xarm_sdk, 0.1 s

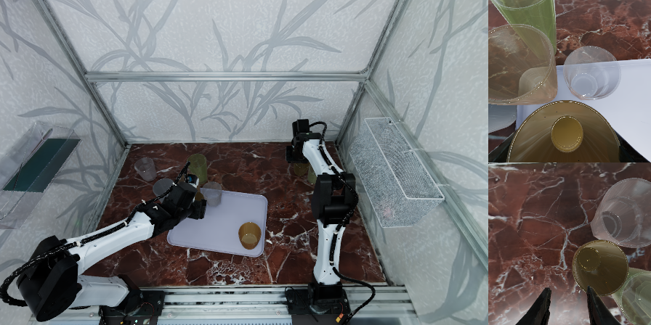R 530 -294 121, 44 -6 -90, -8 -100 2, 37. L 314 122 126, 67 -16 -73, -23 -97 0, 75. Camera -118 -60 883, 64 -1 -77, -1 -100 0
right.set_servo_cartesian([529.7, -294.1, 120.7, 178.5, -26.0, -3.8])
right.set_gripper_position(330)
left.set_servo_cartesian([313.6, 121.5, 126.3, -179.9, -43.4, -13.5])
left.set_gripper_position(668)

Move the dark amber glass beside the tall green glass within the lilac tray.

right.set_servo_cartesian([531.5, -298.8, 120.5, 177.8, -25.6, -4.2])
right.set_gripper_position(318)
left.set_servo_cartesian([313.4, 125.0, 123.4, -180.3, -44.4, -11.8])
left.set_gripper_position(607)
